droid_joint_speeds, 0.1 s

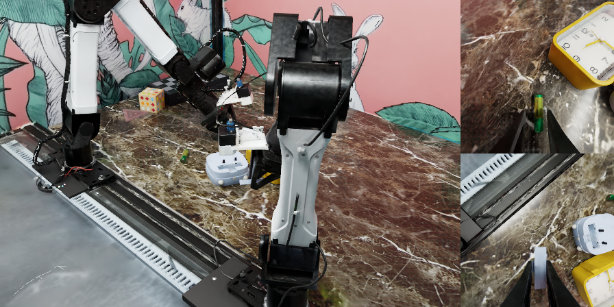R joints 34 84 55 -61 -26 -105, 152 -109 88, -25 36 -90, 67 74 11, 20. L joints -14 101 46 -1 25 33, 354 135 26, 38 -55 -75, -83 -56 -1, 30. Camera -406 -567 579, 62 59 -51, 69 -73 0

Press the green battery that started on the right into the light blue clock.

[0.00, 0.00, 0.00, 0.00, 0.00, 0.00, 0.81, 0.01, 0.01, -0.03, 0.07, 0.02, -0.05, 0.68]
